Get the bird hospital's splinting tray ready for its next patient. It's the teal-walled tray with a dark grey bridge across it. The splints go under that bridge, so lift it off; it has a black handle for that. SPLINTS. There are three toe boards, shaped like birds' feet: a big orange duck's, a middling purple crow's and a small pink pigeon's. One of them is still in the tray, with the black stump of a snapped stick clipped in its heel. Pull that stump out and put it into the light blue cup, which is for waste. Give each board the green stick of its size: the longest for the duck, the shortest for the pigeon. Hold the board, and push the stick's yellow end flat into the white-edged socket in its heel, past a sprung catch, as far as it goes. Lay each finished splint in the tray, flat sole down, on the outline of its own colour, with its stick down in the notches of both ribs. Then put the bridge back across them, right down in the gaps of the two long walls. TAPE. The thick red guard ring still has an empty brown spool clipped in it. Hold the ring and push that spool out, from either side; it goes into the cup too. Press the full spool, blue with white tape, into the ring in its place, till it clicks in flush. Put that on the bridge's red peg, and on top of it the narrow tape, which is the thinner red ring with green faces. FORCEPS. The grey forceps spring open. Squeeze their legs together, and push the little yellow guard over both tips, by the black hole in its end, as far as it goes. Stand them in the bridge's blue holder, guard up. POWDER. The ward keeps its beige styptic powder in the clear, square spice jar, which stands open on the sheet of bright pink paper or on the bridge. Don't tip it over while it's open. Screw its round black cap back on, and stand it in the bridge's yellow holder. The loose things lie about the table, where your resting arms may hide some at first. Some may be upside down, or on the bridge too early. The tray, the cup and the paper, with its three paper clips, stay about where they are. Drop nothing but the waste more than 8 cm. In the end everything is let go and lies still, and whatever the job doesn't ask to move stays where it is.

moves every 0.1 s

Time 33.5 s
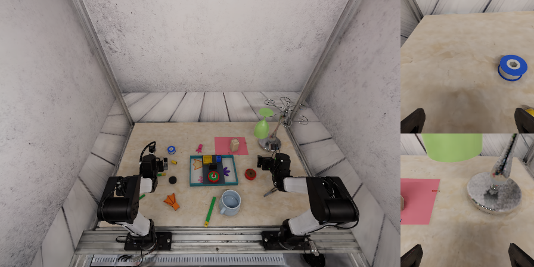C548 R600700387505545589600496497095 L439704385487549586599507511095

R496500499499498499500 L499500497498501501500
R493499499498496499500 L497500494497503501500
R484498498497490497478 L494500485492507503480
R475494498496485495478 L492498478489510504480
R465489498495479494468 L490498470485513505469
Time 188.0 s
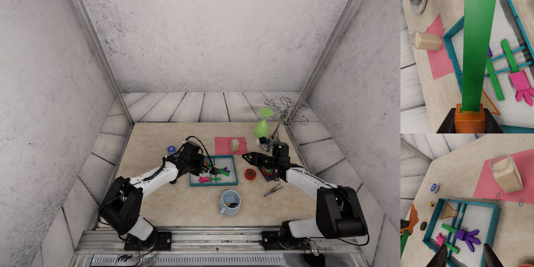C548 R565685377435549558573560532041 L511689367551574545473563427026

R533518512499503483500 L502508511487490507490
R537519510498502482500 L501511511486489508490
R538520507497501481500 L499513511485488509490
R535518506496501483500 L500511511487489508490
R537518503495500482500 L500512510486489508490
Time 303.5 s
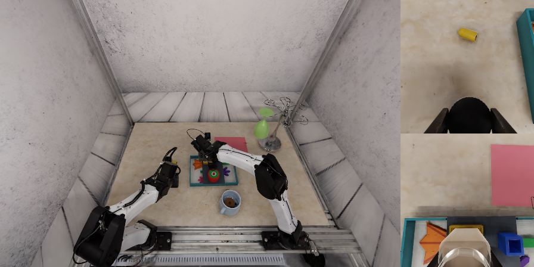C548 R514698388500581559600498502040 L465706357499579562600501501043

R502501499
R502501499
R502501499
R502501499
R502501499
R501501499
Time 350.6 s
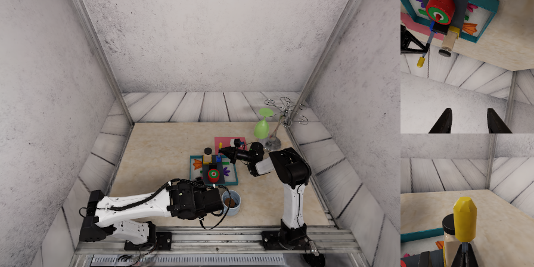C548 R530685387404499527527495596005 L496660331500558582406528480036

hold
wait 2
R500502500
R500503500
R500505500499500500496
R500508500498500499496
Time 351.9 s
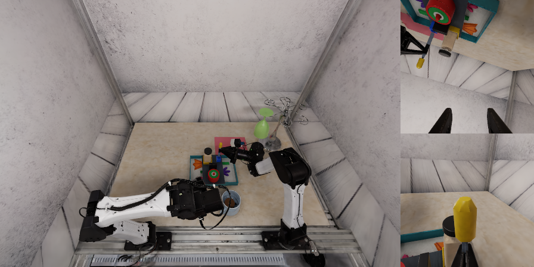C548 R530684387404497527527492596005 L496660331500558582406528480036

R500524502495500500496
R500525502494500499496
R500525502494500499496
R500523502494500500496
R501524503494500500496
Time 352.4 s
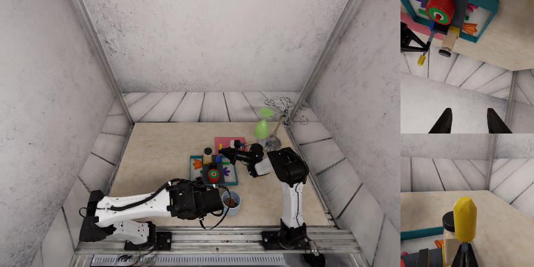C548 R530687387404497527527492596005 L496660331500558582406528480036

R501525503494500500496
R500525503493500499496
R500525504493501499496
R500525504492501499496
R500525504492501499496
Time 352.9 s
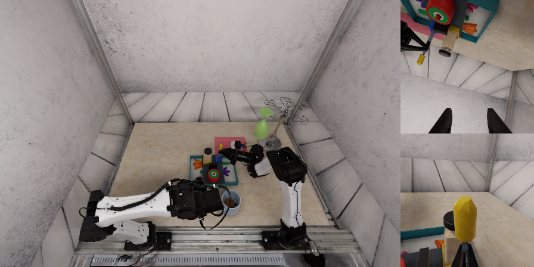C548 R530687387404495526526491596005 L496660331500558582406528480036

R500525504492501498496
R500525504492501498496
R500525505492501498496
R500500500500500500496
R500500500
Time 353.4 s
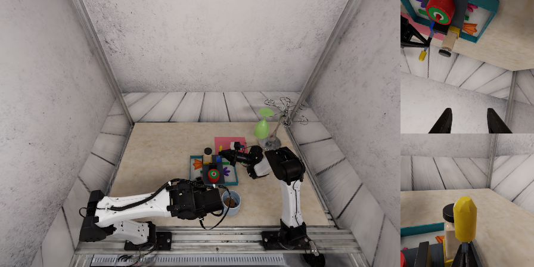C548 R530690387403497526526494596005 L496660331500558582406528480036

R500491499503500501496
R500490499504500501496
R500490499504500501496
R500491500504500501496
R500492500503500501496
R500493500504500501496
R500496501503500501496
R500497501503500501496
R500500501503500501496
hold
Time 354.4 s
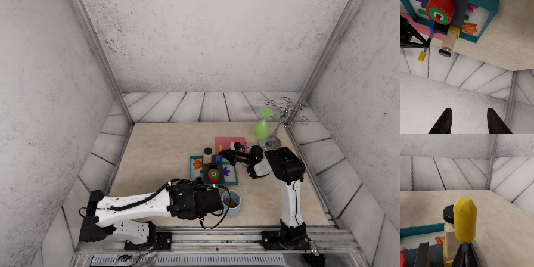C548 R530690387403496526526493596005 L496660331500558582406528480036

R500502502
R500502502
hold
R500500502
R500499502
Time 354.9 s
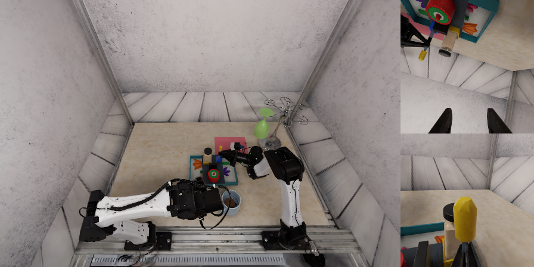C548 R530691387403496526526492596005 L496660331500558582406528480036

hold
hold
hold
hold
hold
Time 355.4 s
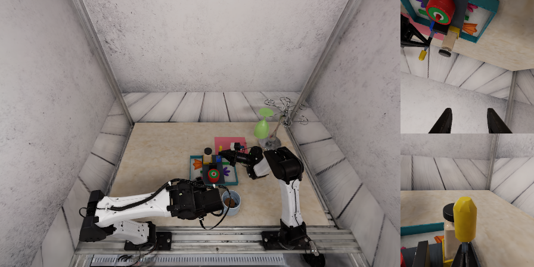C548 R530691387403496526526491596005 L496660331500558582406528480036

R500499501500500500540 L500500500500500500522
R500499501500500500540 L500500500500500500522
R500500500500500500534 L500500500500500500511
R501503499499500500509
R501503499499500500505
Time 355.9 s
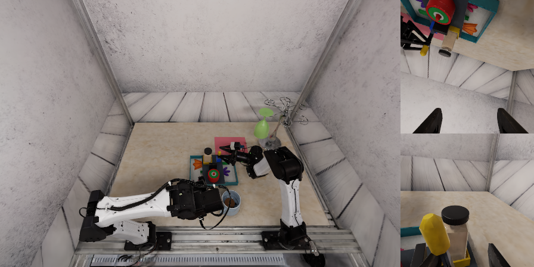C548 R530690387403495525526490596051 L496660331500558582406528480058

R501503499
R501503499
R501502499
R501502499 L500500500500500500522
R501503499 L500500500500500500522
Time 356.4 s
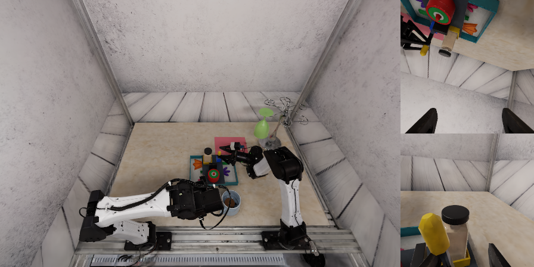C548 R530690387403494525526490596052 L496660331500558582406528480074

R500502499 L500500500500500500512
R500502498
hold
hold
hold
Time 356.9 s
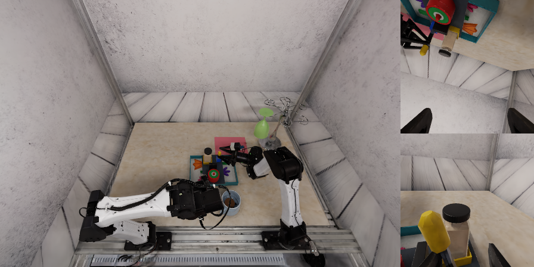C548 R530691387403495526526491596052 L496660331500558582406528480080

hold
R502498500
R505497499
R514491496
R522485494
R529476493502501499500
R529465492505503500500
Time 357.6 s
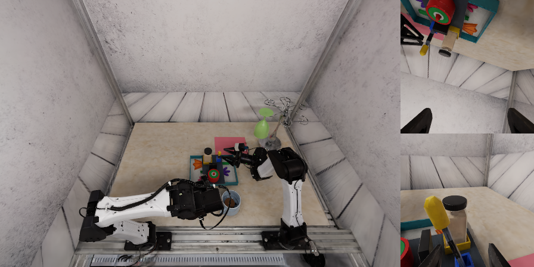C548 R536692386404497528529495596052 L496660331500558582406528480080

R520456493507504499522
R511454494506504499522
R504467497504502499511
R502470498502500499507
R502476500499499499507
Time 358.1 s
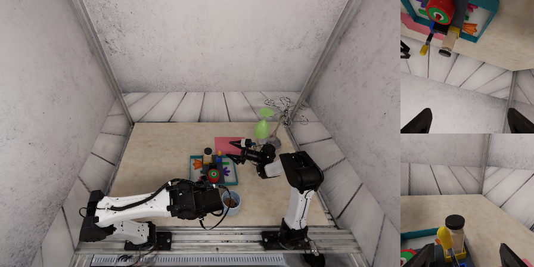C548 R541678384405495532532490594078 L496660331500558582406528480080

R502474500499498499500
R502470500501497500500
R502471500503497500500
R502475500502497500500
R501477499501496500500
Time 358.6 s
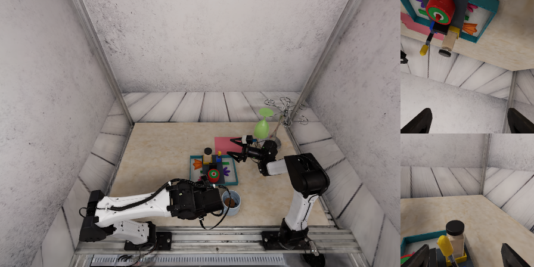C548 R542673384405496531531492595080 L496660331500558582406528480080

R501475499502496500500
R502474499502496500500
R502474498502496501500
R502475498502496501500
R501479498503497501500
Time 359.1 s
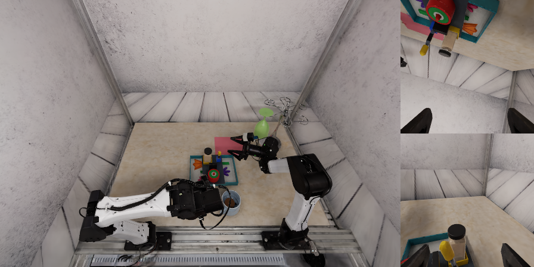C548 R542670384404496528528494596080 L496660331500558582406528480080

R501481498503497500500
R501482498504498500500
R501481499504498500500
R501481499505499500500
R501481499505499500500
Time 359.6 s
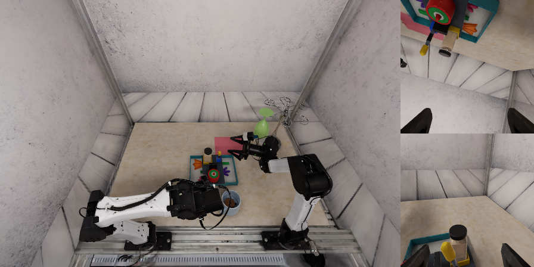C548 R542668384404497527527494596080 L496660331500558582406528480080

R501483499505499500500
R501490499
hold
R500503500
R500503500
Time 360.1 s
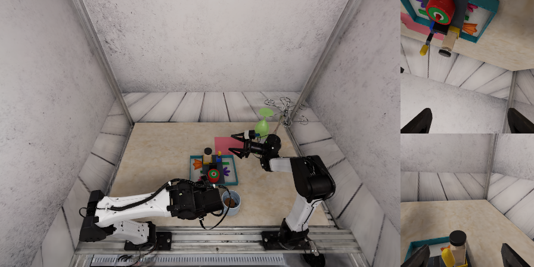C548 R542664384403496525526491596080 L496660331500558582406528480080

R500502500
hold
hold
hold
hold
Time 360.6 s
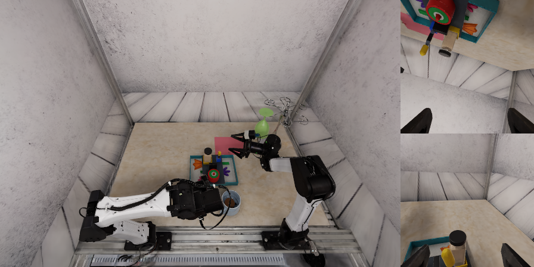C548 R542664384403496525526491596080 L496660331500558582406528480080

hold
hold
hold
hold
hold
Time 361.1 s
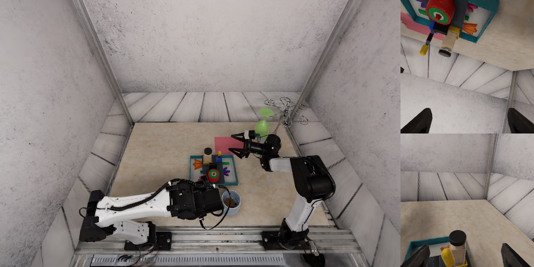C548 R542664384403496525526491596080 L496660331500558582406528480080

hold
hold
hold
hold
hold
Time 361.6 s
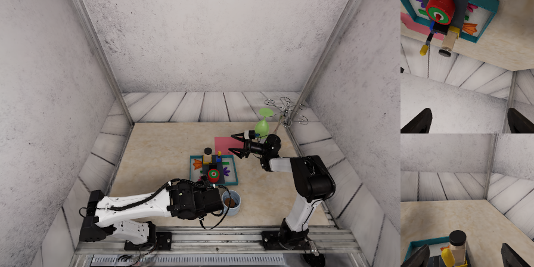C548 R542664384403496525526491596080 L496660331500558582406528480080

done
